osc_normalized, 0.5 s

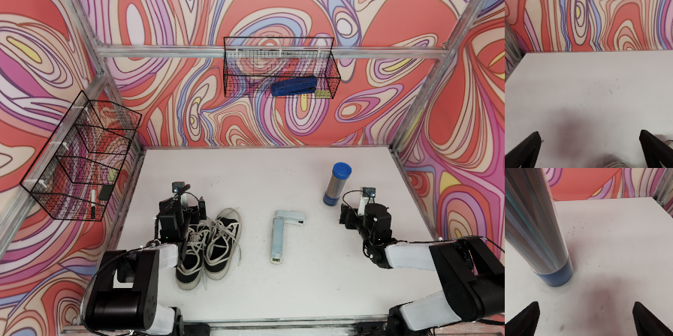R 372 -274 86, 89 -7 -45, -9 -100 -2, 81. L 389 302 116, 93 0 -36, 0 -100 1, 93. Camera -132 95 884, 65 -2 -76, -2 -100 0

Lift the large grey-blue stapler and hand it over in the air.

[-0.111, 0.313, -0.049, 0.032, 0.164, -0.004, -0.45, 0.000, 0.000, 0.000, 0.000, 0.000, 0.000, -1.00]
